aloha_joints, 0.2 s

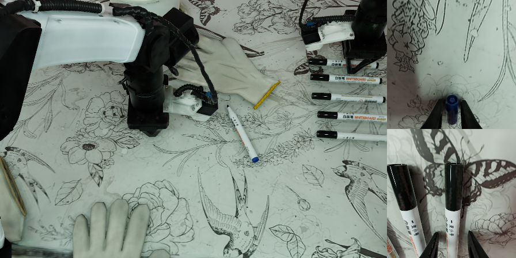R joints 3 143 123 -71 0 -87, 476 -278 14, -2 0 -100, 100 1 -2, 35. L joints -36 115 76 -51 -1 50, 297 102 13, 0 1 -100, -100 -9 0, 21. Camera -108 -5 703, 51 4 -86, 7 -100 0
[-0.620, 2.012, 1.326, -0.889, -0.023, 0.879, 0.23, 0.048, 2.492, 2.140, -1.237, 0.008, -1.521, 0.38]

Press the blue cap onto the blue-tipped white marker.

[-0.623, 2.019, 1.305, -0.870, -0.021, 0.883, 0.00, 0.052, 2.498, 2.261, -1.343, 0.008, -1.486, 0.38]
